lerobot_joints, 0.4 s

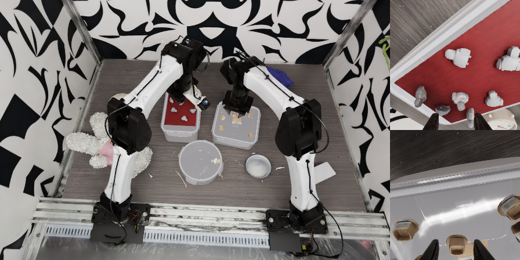R joints 29 129 119 -80 1 48, 382 -97 94, -1 -1 -100, -34 -94 2, 32. L joints -28 128 130 -85 -10 101, 406 110 156, 15 8 -99, -79 62 -7, 35. Camera -99 29 843, 47 3 -88, 5 -100 -1
{"right_j1.pos": 28.7, "right_j2.pos": 129.1, "right_j3.pos": 118.5, "right_j4.pos": -80.4, "right_j5.pos": 0.9, "right_j6.pos": 48.5, "right_grip.pos": 36, "left_j1.pos": -28.1, "left_j2.pos": 128.2, "left_j3.pos": 130.4, "left_j4.pos": -84.8, "left_j5.pos": -9.9, "left_j6.pos": 100.5, "left_grip.pos": 38}

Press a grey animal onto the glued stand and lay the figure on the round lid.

{"right_j1.pos": 28.7, "right_j2.pos": 129.1, "right_j3.pos": 118.5, "right_j4.pos": -80.4, "right_j5.pos": 0.9, "right_j6.pos": 48.5, "right_grip.pos": 36, "left_j1.pos": -28.1, "left_j2.pos": 128.5, "left_j3.pos": 130.9, "left_j4.pos": -85.5, "left_j5.pos": -10.2, "left_j6.pos": 100.6, "left_grip.pos": 39}
